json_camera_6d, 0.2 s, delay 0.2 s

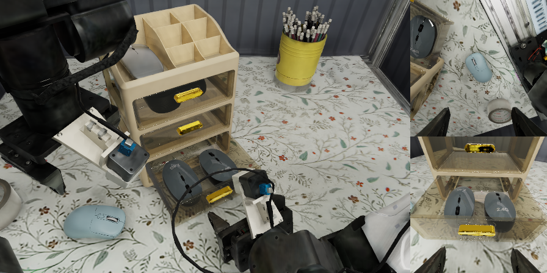R 48 123 491, -48 -34 81, 86 -36 36, 72. L -166 38 381, -3 69 72, -50 61 -61, 69. Camera 497, 1 -71 -70
{"right": {"position": [0.048, 0.123, 0.491], "rotation": [-0.165, -0.871, -0.462, 0.861, -0.356, 0.363], "gripper": 0.072}, "left": {"position": [-0.166, 0.038, 0.381], "rotation": [0.863, 0.382, -0.330, -0.504, 0.614, -0.607], "gripper": 0.069}}

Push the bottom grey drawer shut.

{"right": {"position": [0.048, 0.119, 0.492], "rotation": [-0.162, -0.865, -0.475, 0.876, -0.348, 0.335], "gripper": 0.072}, "left": {"position": [-0.167, 0.034, 0.378], "rotation": [0.873, 0.359, -0.330, -0.487, 0.646, -0.588], "gripper": 0.068}}
